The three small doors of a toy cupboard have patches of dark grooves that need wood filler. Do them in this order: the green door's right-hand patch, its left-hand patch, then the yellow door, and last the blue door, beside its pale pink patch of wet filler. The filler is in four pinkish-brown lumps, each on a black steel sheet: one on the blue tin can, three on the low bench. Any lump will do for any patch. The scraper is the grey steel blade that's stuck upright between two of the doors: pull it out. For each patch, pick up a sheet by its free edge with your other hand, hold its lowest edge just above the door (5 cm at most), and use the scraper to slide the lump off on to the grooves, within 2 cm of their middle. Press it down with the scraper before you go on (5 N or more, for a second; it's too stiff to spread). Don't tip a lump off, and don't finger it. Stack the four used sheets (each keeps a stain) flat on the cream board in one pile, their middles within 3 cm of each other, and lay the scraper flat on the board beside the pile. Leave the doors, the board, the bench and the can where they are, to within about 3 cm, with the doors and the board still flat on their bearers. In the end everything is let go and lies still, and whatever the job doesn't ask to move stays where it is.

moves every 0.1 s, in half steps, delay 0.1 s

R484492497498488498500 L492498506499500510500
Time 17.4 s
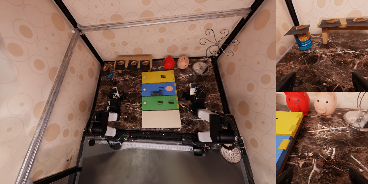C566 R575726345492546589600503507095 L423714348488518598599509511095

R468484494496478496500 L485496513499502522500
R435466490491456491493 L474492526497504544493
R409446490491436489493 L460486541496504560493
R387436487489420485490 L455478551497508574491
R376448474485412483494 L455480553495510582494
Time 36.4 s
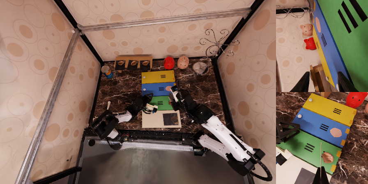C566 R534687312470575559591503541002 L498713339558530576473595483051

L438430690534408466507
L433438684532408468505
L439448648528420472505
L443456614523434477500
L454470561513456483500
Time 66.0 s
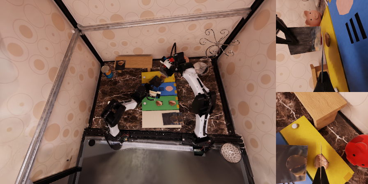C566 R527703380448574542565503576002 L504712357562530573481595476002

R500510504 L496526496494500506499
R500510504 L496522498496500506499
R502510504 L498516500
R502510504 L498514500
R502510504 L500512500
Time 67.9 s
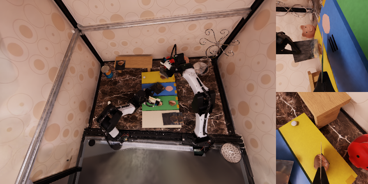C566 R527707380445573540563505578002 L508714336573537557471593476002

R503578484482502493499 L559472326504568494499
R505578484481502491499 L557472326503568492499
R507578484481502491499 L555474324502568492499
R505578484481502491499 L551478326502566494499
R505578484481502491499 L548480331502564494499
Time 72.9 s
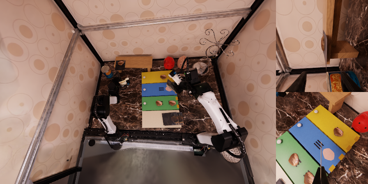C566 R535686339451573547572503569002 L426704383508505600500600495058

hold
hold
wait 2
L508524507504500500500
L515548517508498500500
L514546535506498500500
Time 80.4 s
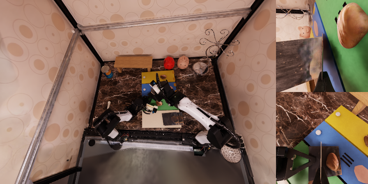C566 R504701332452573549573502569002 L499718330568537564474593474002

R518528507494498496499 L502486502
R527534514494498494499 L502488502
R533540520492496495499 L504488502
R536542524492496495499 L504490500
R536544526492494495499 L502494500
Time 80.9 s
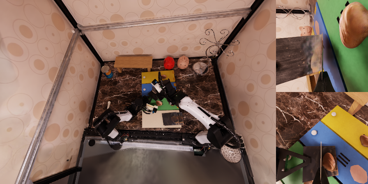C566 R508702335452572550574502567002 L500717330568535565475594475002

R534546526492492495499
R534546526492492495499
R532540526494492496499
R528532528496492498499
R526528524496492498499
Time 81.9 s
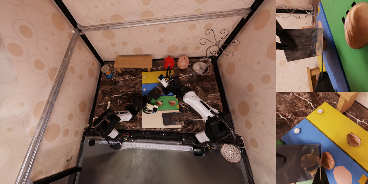C566 R519707345452573549573503568002 L500715331569532565478595477002

R496502500496494498499 L474512476
R494500500496496498499 L468524468495502508499
R494484498496496498499 L468534468493500510499
R492468498 L472536472493500510499
R494460500 L477534477493500510499
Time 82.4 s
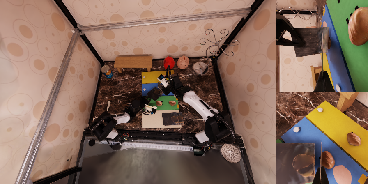C566 R519706345452573548573503568002 L498711328570529565480596479002

R498460500 L479530483493500510499
R506480504 L483530487493500510499
R513496509 L485534487491500511499
R517510517 L485540487491500513499
R517520523 L485542487489500513499
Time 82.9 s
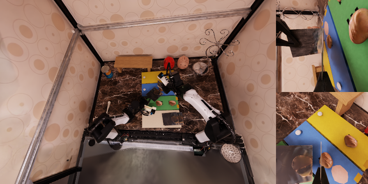C566 R519702346452573549573503568002 L497710327570527566481596481002

R511518519 L483542487489500513499
R501514512498494500499 L485538489491500513499
R494504506500492502499 L490528493493500510499
R492502506500492502499 L494516496496500506499
R494502506500494502499 L496506500
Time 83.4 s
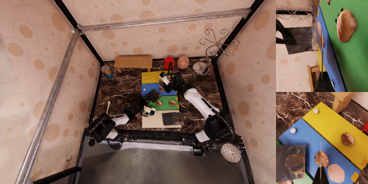C566 R522704348453574548574503568002 L495715325569534564476594476002

R494502506500494502499
R496502506
R496498506
R498496504
R498494504
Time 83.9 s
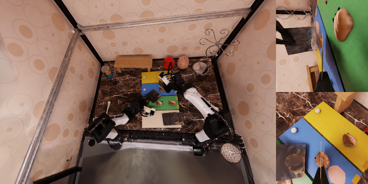C566 R521705348451574546572504569002 L495715325569534564475594476002

hold
hold
hold
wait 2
R500518500 L500484496
R500534500 L498470492
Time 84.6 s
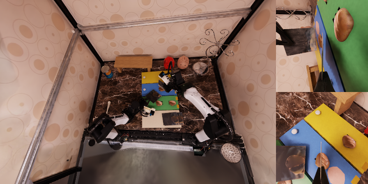C566 R521704349451573547572503570002 L495715325569534564476594476002

R504546494494500496499 L516468465500514500499
R507558484488500495499 L538478440498530502499
R511562477484500493499 L563500412496546504499
R512568471481500491499 L579512391494558506499
R512566471483500491499 L585512383496562506499
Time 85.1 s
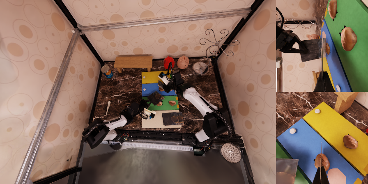C566 R521707349450573547571504570002 L501709314580532551474595482002

R510566471483500491499 L585506381498564504499
R510564471483502491499 L587502382498564502499
R510564471483502491499 L589498386500566502499
R510564473483502489499 L584504399500560502499
R512564473481502489499 L572512407500554502499
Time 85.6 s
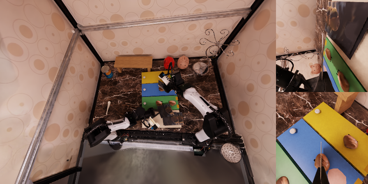C566 R521707349450573547571504570002 L517709292593533516468594494002

R512564473481502489499 L550528435498538502499
R512564473481502489499 L533538458498524500499
R512564473481502489499 L521534481500514498499
R512564473481502489499 L517530489502508496499
R510564473481502489499 L513516489502506496499
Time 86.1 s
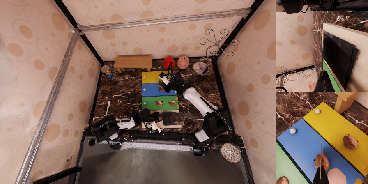C566 R521707349450573547571504570002 L523716285594535501465594497002

R510564473481502489499 L509510489502506496499
R510564473481502489499 L505508490
R512564473481502489499 L505510490
R512564473481502489499 L503516490498504508514
R512564473481502489499 L501520490499502514511
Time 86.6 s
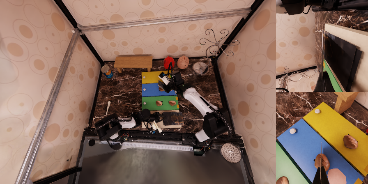C566 R521707349450573547571504570002 L523716284595533501467595499004

R507528484492502495499 L502524492498502530522
R502492494500502498499 L502520496499502542513
R502456494 L490510501499500546511
R502422494 L472514500499498550505
R504404494 L443530493497498542500
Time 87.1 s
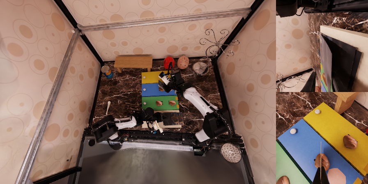C566 R520702350450573547571504570002 L524715284588547499453588500030

R505408488 L425536493496498534500
R529454448492512493499 L425510493496498538500
R549488415487524489499 L430486496497498548500
R576508375485538487499 L458494497496498568486
R589512356487550485499 L478514499495498584486
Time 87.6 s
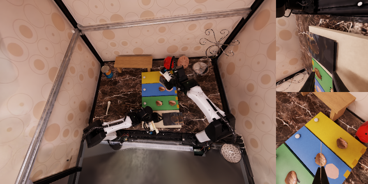C566 R525692344455574550576503565002 L516711284578563500437578500024

R597514350489558485499 L482556495494498601484
R603516353489564485499 L471588486491498611491
R609522355489568483499 L455586487492496601489
R615530355487570481499 L449564489495496584494
R619534354485570481499 L443540491498496558500
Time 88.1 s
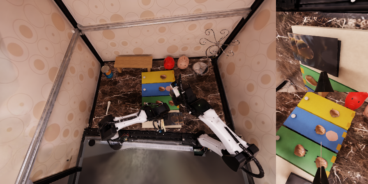C566 R540691314475578558592500539002 L522718285540592498408540500000

R627536354485572479499 L449524491498496540500
R620546370487568479499 L455518491498496528500
R611558387489562477499 L467512492497498520500
R590572426491548479499 L477508491499498516500
R570574460495536482499 L480508493499498514500
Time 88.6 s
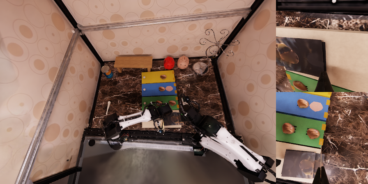C566 R552696292495582556599497514002 L518721284529596498404529499000

R551550485501524486499 L484508493499498512500
R536526494505516490499 L488508495499498510500
R526506500507512492499 L492506497498498506500
R524504501507510492499 L496502498
R524506501505508492499
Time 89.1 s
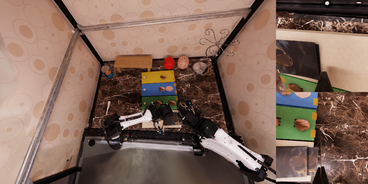C566 R557703289503584554600494504002 L516722284524597498403523498000

R524504501505508492499
R520506499503506492499
R514502499504504494499
R510502497
R506502498
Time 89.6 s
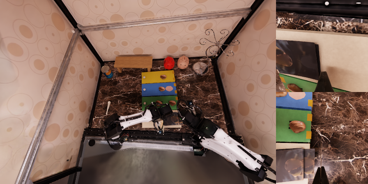C566 R560703289508582556600491500002 L516722283523597498403523498000

R504502496
hold
hold
hold
hold
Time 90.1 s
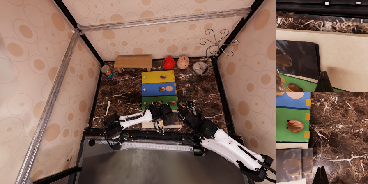C566 R560703289508582556600490500002 L516722283523597498403523498000

hold
R496516500 L498514498500502498500
R496530502 L498528498500502494500
R494542502500500504499 L496538498500502492500
R490542507502500508499 L498540496499502490500
R485530509503500512499 L506526498499502488500
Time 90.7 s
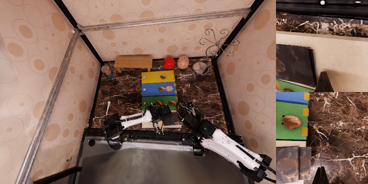C566 R561709288510583555599488500002 L515726283523597498403523498000

R481522509503498514499 L512516501501502488500
R472508508503498518499 L514512501499502490500
R472502506503498520499 L514512501500502492500
R470498504503498520499 L520512501500502494500
R468498504501500520499 L520512499
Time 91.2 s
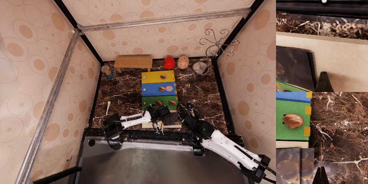C566 R559713288504582557600494500002 L516728283528596499404528498000

R468500502499500520499 L526512496
R464500502499500520499 L532512498
R464500500499498520499 L536512498
R464500500499498518499 L536512496
R466500500499500516499 L534510496
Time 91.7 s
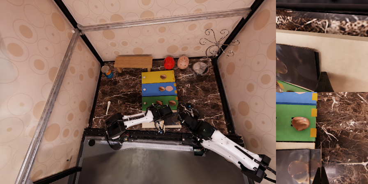C566 R556713288499582557600501500002 L520728284528596499404528498000

R464500502499500514499 L530510494
R468500502499500514499 L522510495
R472498504499500514499 L516508495
R476496505501500514499 L510506495
R478496505501500514499 L506504496
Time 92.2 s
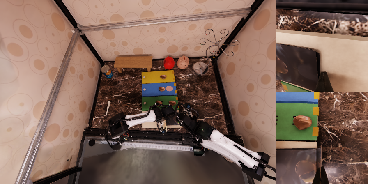C566 R555713288499582557600501500002 L523728284528596499404528498000

R490492505501500510499 L496492494
R500486506500500506499 L484480495
R502458506 L464454494499500488500
R504430504 L446428495499500478500
R486408503499498514499 L417416525506488464514
R476404499499498522499 L406420562513474455509
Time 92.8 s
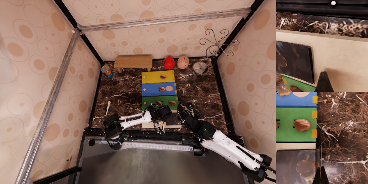C566 R555705289497581559600505498002 L515720284534594500406534496003

R441444492494502540499 L394442593521460453514
R411478487491506557499 L397454609527454452507
R383504487490510573499 L403458616529452450515
R361506491491514585499 L405456622533450450510
R356508497494518591499 L406450624535450450515
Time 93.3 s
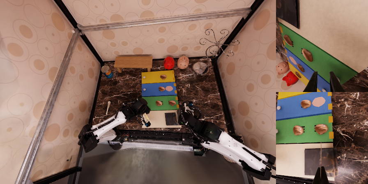C566 R542701287476579557595532495002 L487712305552581529425559471027

R352502501496520596499 L406448624537452450510
R358500505498520596499 L404444624539452449515
R362494507498520594499 L404442624539452449510
R374484510499518586499 L405438622541454449515
R385478513501516580499 L407434620543454449510
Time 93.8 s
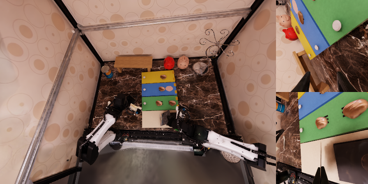C566 R522709284452566558574566486002 L464708327551561560454579459048

R395474515503516576499 L428438601537464458509
R401474514505516574499 L445444582534472464505
R413478513504514566499 L477448550528486474500
R423480515506512562499 L492460527523496483500
R443486514505508550499 L503470512515500489500
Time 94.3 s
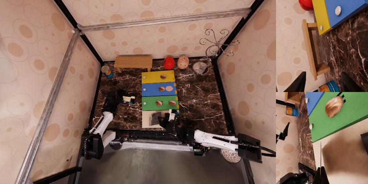C566 R505717285439549562548586479002 L450701343545541580481591464060

R458492509504504540499 L502480506512502493500
R472500506504502528499 L502486504510500495500
R480508503503500520499 L500488504508500496500
R484504501503498514499 L500490504506500498500
R488500499503498510499 L500492502
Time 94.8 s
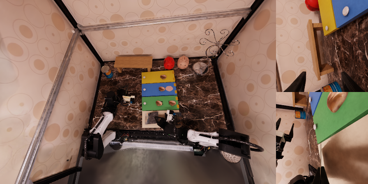C566 R501720286434538565534592480002 L450699344546536581483593468060

R492498498502496506499
R494496498
R494496498
R492496498
R492496498
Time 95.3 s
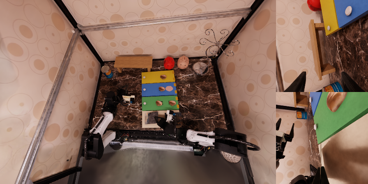C566 R501720286434537565532592480002 L450699344547535581484594469060

R494496498
R496496498
R496496498
R498496500
R498496500
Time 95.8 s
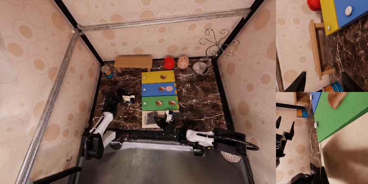C566 R500720286432537564532593481002 L450699344547535581484594469060

hold
hold
R500500502498502496514
R500502502494502494511
R500506500485504483520
R498504500478504475512
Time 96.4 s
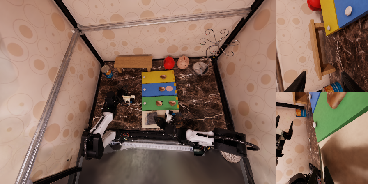C566 R500721285433539563535592480015 L450699344547535581484594469060

R512504495474504472509
R535518488472506468500
R565530480476506471500
R579532475483504479500
R581522475487504487500
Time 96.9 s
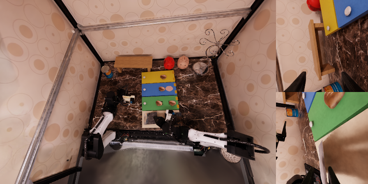C566 R502718284438552559544585471025 L450699344547536581484593468060

R581520475489504487500
R565500480493504488500
R553482483495504490500
R550458499495504490500
R547430513495508490500
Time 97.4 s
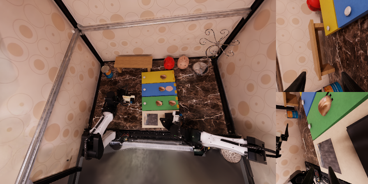C566 R513713280438553558544585469025 L450699344547536581484593468060

R561428554496516494512
R580448587496522496512
R593480606494524496516
R583488603494518498510
R564476596496512506515
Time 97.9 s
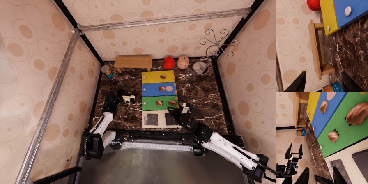C566 R528701299451551571533586461043 L450699344547536581484593468060

R552466597499508510510
R533462580503502514510
R520458565507500514505
R500464534509494509500
R489464517508492507500
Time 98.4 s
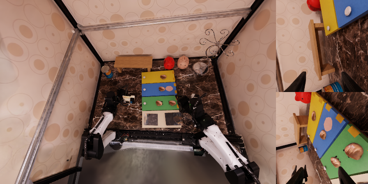C566 R542700317460554574525584452059 L450699344547536581484593468060

R488470507508494505500
R494476506506496504500
R496480504
R498482504
R498484504
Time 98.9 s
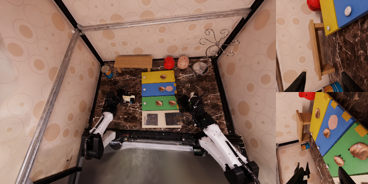C566 R540698318457551574524586455059 L450699344547536581484593468060

R498488504
R500494502
hold
hold
hold
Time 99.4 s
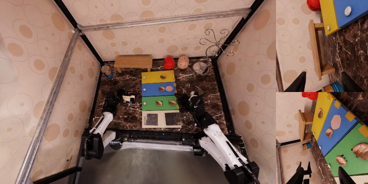C566 R540696318456550575524587457059 L450699344547536581484593468060

hold
hold
hold
hold
hold
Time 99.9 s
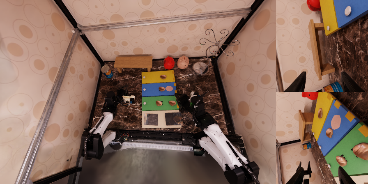C566 R540696318456550575524587457059 L450699344546536581483593468060

hold
hold
hold
hold
hold
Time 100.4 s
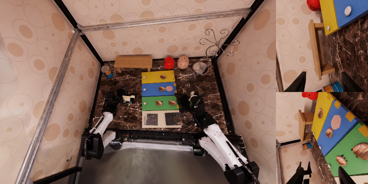C566 R540696318456550575524587457059 L450699344546536581483593468060

done
